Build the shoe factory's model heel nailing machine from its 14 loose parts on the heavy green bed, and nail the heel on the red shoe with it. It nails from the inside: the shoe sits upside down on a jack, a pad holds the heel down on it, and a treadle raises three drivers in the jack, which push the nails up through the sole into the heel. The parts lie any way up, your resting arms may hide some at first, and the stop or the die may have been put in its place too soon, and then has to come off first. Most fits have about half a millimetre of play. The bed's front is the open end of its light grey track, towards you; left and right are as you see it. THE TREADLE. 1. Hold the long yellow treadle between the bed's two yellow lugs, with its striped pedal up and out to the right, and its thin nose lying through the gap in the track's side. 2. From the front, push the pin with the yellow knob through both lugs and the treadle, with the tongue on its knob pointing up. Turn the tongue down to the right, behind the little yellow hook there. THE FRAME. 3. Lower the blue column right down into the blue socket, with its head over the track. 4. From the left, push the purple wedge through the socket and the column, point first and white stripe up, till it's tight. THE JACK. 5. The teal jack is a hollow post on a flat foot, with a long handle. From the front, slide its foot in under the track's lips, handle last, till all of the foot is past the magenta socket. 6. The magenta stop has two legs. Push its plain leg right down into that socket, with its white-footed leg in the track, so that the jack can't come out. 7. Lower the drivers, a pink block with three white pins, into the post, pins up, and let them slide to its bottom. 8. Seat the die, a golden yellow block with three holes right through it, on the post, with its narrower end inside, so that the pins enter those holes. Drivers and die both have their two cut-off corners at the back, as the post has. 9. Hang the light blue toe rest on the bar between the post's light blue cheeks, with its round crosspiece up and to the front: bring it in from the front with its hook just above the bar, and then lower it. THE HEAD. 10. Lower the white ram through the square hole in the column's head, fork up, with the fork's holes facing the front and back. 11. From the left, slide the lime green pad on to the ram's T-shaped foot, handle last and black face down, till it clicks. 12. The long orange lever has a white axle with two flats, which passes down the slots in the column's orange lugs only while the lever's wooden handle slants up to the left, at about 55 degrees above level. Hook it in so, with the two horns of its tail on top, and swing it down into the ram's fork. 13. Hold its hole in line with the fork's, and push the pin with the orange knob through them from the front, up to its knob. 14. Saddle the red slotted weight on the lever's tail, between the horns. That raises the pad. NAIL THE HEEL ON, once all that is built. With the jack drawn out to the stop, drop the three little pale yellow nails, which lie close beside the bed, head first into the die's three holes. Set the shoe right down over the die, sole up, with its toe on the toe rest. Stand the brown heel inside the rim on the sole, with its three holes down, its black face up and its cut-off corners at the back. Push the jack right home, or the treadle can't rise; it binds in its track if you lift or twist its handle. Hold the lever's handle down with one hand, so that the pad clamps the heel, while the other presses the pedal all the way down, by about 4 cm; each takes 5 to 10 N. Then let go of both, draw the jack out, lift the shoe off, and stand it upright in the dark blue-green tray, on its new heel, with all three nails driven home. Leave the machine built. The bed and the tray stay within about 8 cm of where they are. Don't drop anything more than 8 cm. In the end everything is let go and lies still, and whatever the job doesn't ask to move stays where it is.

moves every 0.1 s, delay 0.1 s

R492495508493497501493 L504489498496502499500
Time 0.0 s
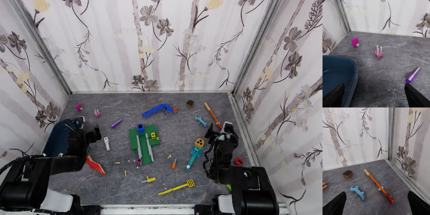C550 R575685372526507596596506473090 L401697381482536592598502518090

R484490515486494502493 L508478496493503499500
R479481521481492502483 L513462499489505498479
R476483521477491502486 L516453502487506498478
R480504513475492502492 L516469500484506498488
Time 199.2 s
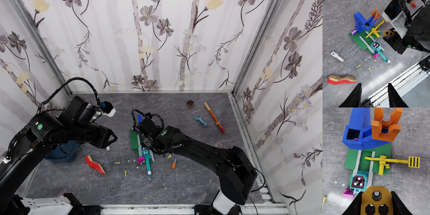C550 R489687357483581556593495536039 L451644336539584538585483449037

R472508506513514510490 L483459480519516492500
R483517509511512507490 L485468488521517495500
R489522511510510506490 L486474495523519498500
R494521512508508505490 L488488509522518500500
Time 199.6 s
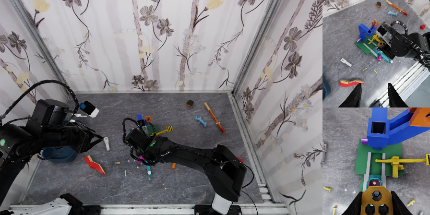C550 R480693355483576563596498529039 L441636333545575548579490440037

R494518511507506504490 L495498521520518501500
R493509511507505504490 L502504529518519501500
R494502511507505504490 L503506533516517500500
R495499509507504503490 L504507535515516499500
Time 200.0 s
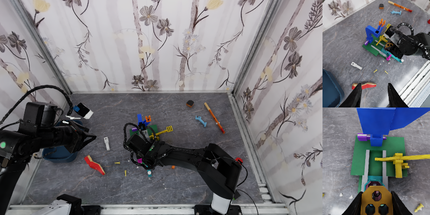C550 R480701355484575564597498526039 L434641338545573551574501433037

R496497508506504502490 L504508535513514498500
R497497507506504502490 L506499526513512496500
R498498507505504501490 L505500524512511495500
R498498507505504501490 L502502524511510495500
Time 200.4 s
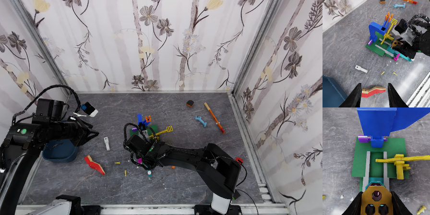C550 R479701356483574566597500525039 L432650348546574549570504429037

R499499506504503501490 L499511528509509495500
R499498504503502501490 L502506523508508495500
R499497503 L502507521508508495500
L501507521509508494500
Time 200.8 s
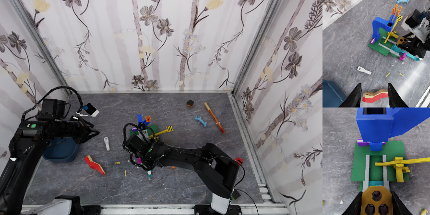C550 R479701357485571569597500522039 L429659354547575547568503427037

L498512522507507494500
L500509519507507494500
L502504516508506494500
L504499513508506494500
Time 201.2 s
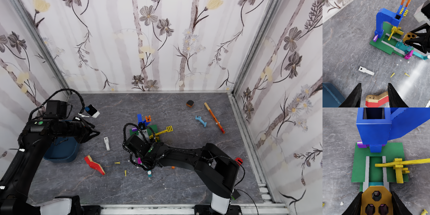C550 R479700358485570569598500522039 L426668359547576545567502426037

L503498511507505494500
L504498510507505494500
L504496509507505494500
L505495508507505494500
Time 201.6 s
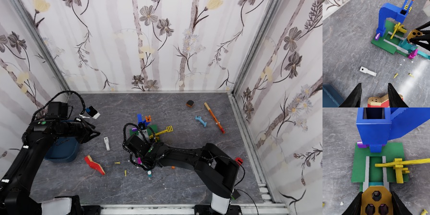C550 R479700358485570569598500522039 L425673361548576544567501426037

L505493508506505494500
L505494507506504494500
L505494507506504494500
L505493506506504494500
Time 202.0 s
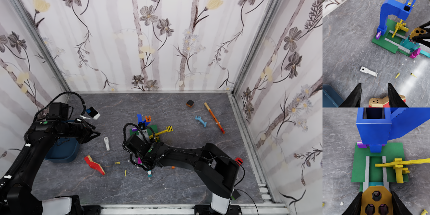C550 R479700358485570569598500522039 L424675362548576544567501426037

L506490506506504494500
L507487505506504494500
L507486504507504494500
L507486504506504494500
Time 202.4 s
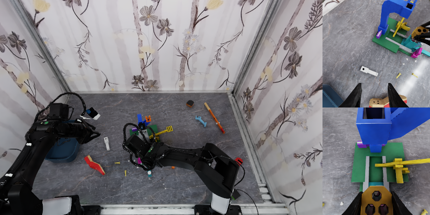C550 R479700358485570569598500522039 L424677362547576544567501426037

L507486504506505494500
L507487503506504495500
L506489502505503496500
L505491502504502497500
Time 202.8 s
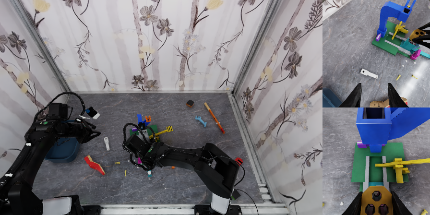C550 R479700358485570569598500522039 L424675363551574545566501424037

L503493500502501498500
L501495500
L500496500
L499497500
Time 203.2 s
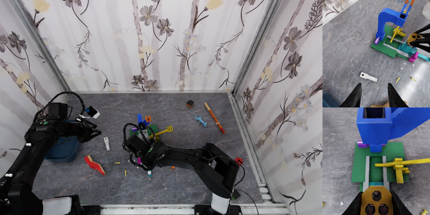C550 R479700358485571569598500522039 L426674363554571545564500423037

L499498500
L499498500
hold
hold
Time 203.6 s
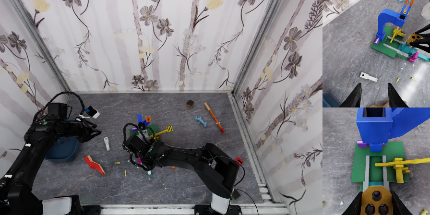C550 R479701357485571569598500522039 L426673363554571546564501423037

R499502499
R499504498
R499504498
R499504499
R499503499
R500503500
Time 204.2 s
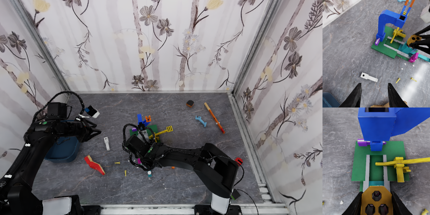C550 R478701357485571569597499523039 L426673363554571546564501423037

R500503500
R500503500
R500503500
R500503500
R499503500
R499503500
R499503500
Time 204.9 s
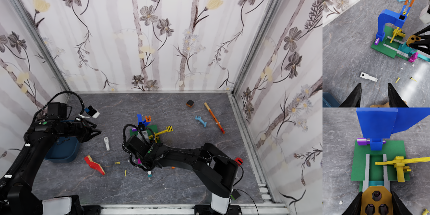C550 R479702357485571569597499523039 L426673363554571546564501423037

hold
R500501501
hold
R500502500
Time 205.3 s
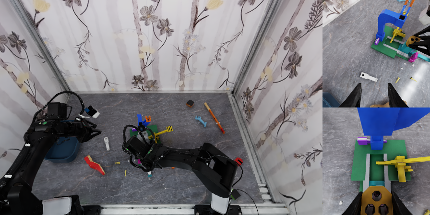C550 R478703357484571569597499523039 L426673363553571546564501423037

R500502501
R500503500
R501503501
R501504500
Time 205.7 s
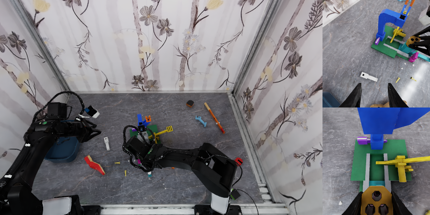C550 R478703357484571569597499523039 L425673363553571546564501424037

R500504500
R500503500
hold
R501502500
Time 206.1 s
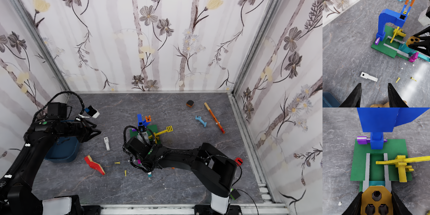C550 R478704357484571569597500523039 L425673363553571546564501424037

hold
R501502500
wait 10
R499500500
R498498500501499500490
R498498500501499500516
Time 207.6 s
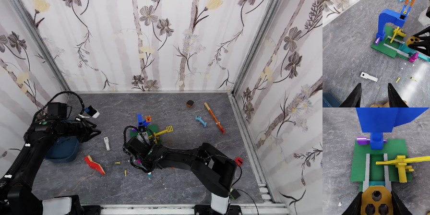C550 R478704357484570569598500522039 L425673363553571546564501424037

R498498500500499500516
R498498500500499500515
R499496500
R498495500
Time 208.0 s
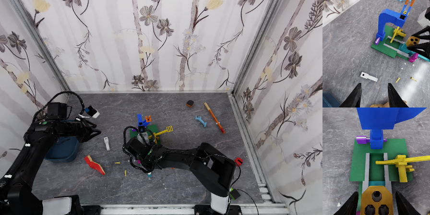C550 R478705357485570569598499522053 L425673363553571546564501424037

R498495500
R501485495
R503477489500500500500
R515464486499501499500
R525452487498503499500
R535453500497506498500
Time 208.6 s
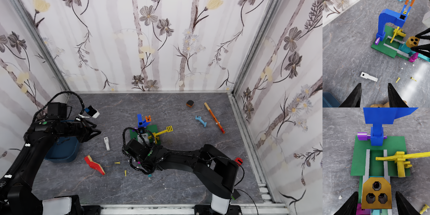C550 R480702354485572568597498523053 L425673363553571546564501424037

R541462511495507496500
R546475517492508493500
R536487512492505493500
R533487510491503494500
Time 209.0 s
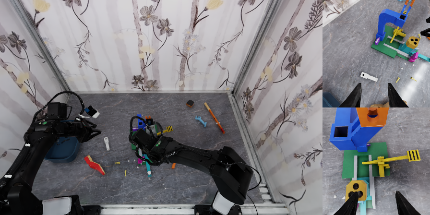C550 R490692357493575566599496515053 L425673363553571546564501424037

R533484512491503494500
R537480518490504495500
R530482514492503496500
R530487512491503496495
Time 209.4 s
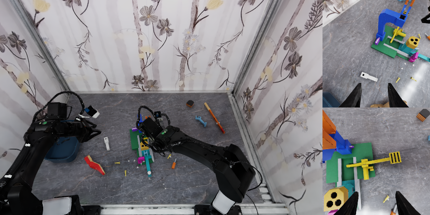C550 R500688363500580560599493509053 L425673363553571546564501424037

R532492512488503495495
R537491517487504495500
R530494513489503495500
R530497509488502496500
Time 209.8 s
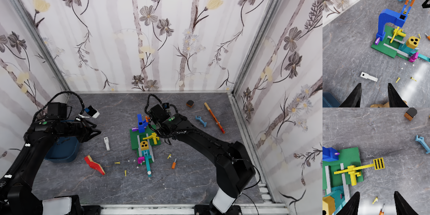C550 R510685370506584554600491502049 L425673363553571546564501424037

R531498509486502497500
R536496515485503498500
R531496511489503498500
R530498507488502499495
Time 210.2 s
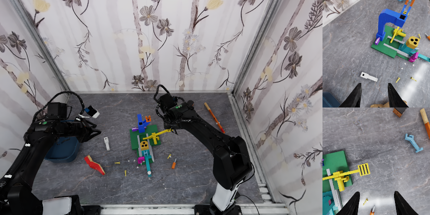C550 R520683376511589545599490497049 L425673363553571546564501424037

R530499506487502499495
R535498513486503501500
R531499509488503500500
R530502505488502501500
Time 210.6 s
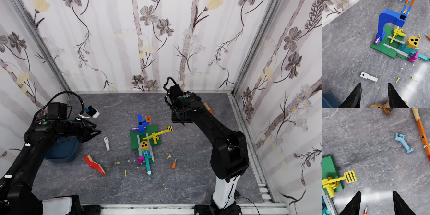C550 R529683382513592536599490492045 L425673363553571546564501424037

R530503504487502502500
R535503510487503503500
R530502506489503503500
R529505504489503503500
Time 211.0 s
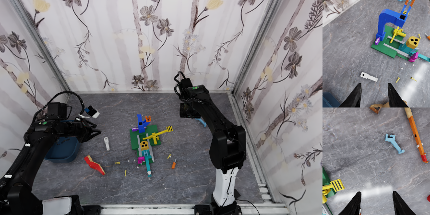C550 R539684388513595527599491487045 L425673363553571546564501424037

R529507503488502504500
R533508508488503505500
R528507503490502504500
R528510501490502505500
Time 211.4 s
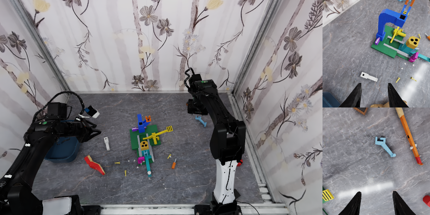C550 R549686393511597520598493482045 L425673363553571546564501424037

R526512501490502506500
R529515508491502507500
R530521507491503506500
R525522504492502505500
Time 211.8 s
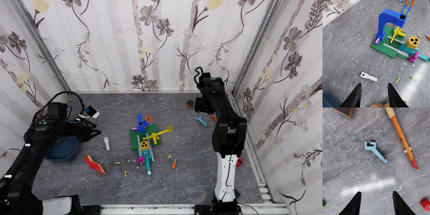C550 R558691397507599514597496477045 L425673363553571546564501424037

R515519501493500505500
R509514501495499504500
R504511500496499504500
R502510498497499503500
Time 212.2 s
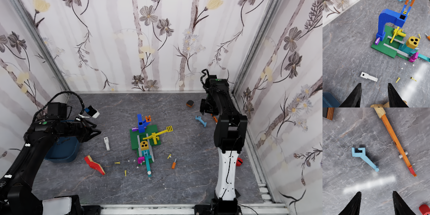C550 R564698400505600508597497475045 L425673363553571546564501424037

R502509498498499502500
R503509498
R502511496497499502500
R502512495497500502500
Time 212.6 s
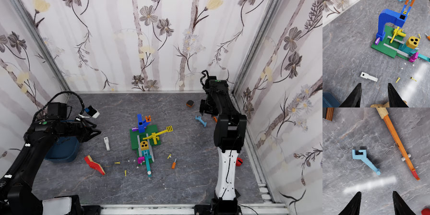C550 R564700401504599509597498475045 L425673363553571546564501424037

R502513495497500502500
R502512494496500502500
R503507494497500502500
R503505495497500502500
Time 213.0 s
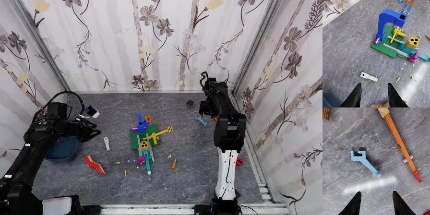C550 R564703401504599509597498475045 L425673363553571546564501424037

R503504494497500502500
R502504493496500502500
R502504493496499502500
R502504493496499501500
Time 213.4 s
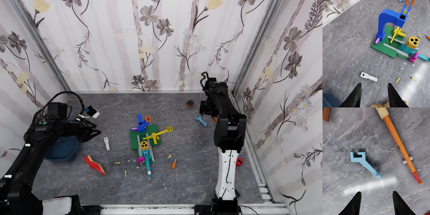C550 R565703401504599509597499475045 L425673363553571546564501424037

R501503493497499501500
R499501494
R499500496
R499498497
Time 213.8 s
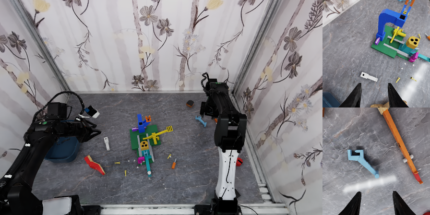C550 R565704400503600507597499476045 L425673363553571546564501424037

R500498499
R500498500
R500498500
R500498500
R500498500
R500497501
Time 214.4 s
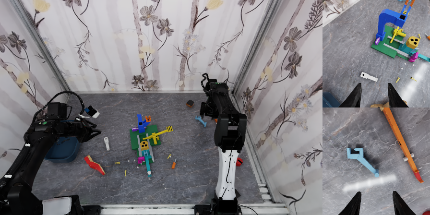C550 R565705399503600506597499476045 L425673363553571546564501424037

R500497501
R500496501
R500497501
R500497501
R500497501
R500497501
R500497501
R500497501
R500497502
R501506503501501500487
R501515504501501500487
R501522504501501500493
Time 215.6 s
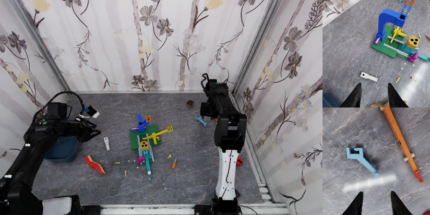C550 R565705399503600506597499476035 L425673363553571546564501424037

R501523504
R501520506
R501516507
R501511506
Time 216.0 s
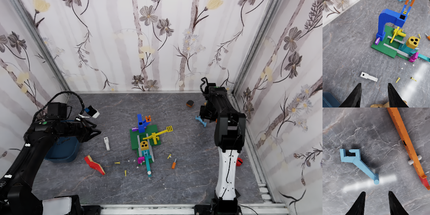C550 R565711399503600506597499476032 L425673363553571546564501424037

R501512505
R501514503
R501516502
R501516502
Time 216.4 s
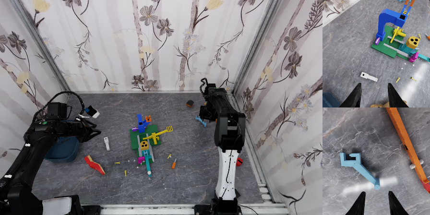C550 R565713400503600508597499476032 L425673363553571546564501424037

R501515502
R501514502
R501515500
R501515500
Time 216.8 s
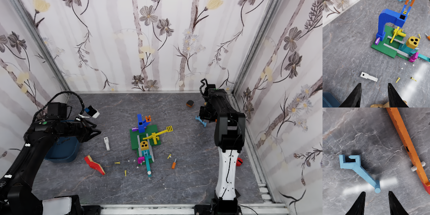C550 R565714400503600509597499476032 L425673363553571546564501424037

R501514500
R501512500
R501513500
R501513499
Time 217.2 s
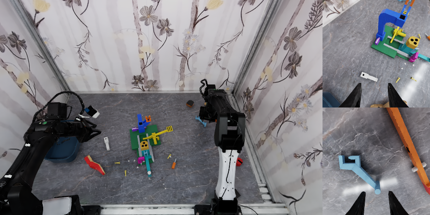C550 R565714401503600509597499476032 L425673363553571546564501424037

R501512499
R501512499
R501510498
R501505499
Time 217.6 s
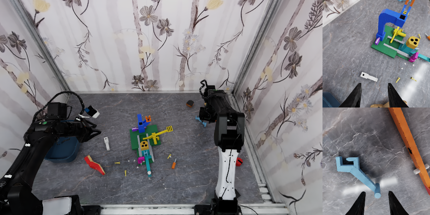C550 R566717400503600507597499476032 L425673363553571546564501424037

hold
hold
hold
R500499500500500500468
